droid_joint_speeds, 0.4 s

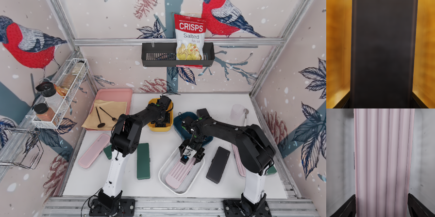R joints 37 111 77 -62 -22 -109, 219 -57 53, -32 24 -92, 58 81 1, 75. L joints -27 132 101 -37 -11 -25, 484 95 29, 41 -1 -91, 0 -100 1, 69. Camera -120 63 881, 64 2 -77, 1 -100 -1

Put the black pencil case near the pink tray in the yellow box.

[0.12, -0.04, -0.12, 0.08, 0.10, 0.10, 0.00, 0.00, -0.01, 0.02, -0.06, 0.01, 0.02, 0.00]
